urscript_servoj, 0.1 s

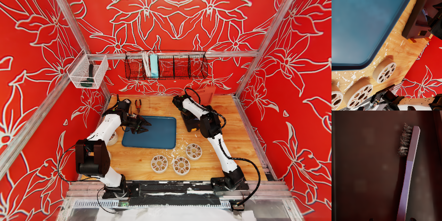R joints 27 148 134 -82 33 116, 463 -177 40, 17 -53 -83, -98 -9 -15, 33. L joints -6 91 70 -55 48 -43, 306 147 167, 9 -76 -64, 46 -54 70, 40. Camera -143 45 865, 64 -2 -77, -5 -100 -2
servoj([0.4728, 2.5756, 2.3318, -1.4334, 0.5843, 2.0284]) # right
rq_move(162) # right
servoj([-0.1124, 1.5858, 1.2217, -0.9569, 0.8338, -0.7460]) # left
rq_move(141) # left

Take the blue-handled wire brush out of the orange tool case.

servoj([0.4751, 2.6090, 2.3268, -1.4265, 0.5544, 2.0282]) # right
rq_move(164) # right
rq_move(143) # left
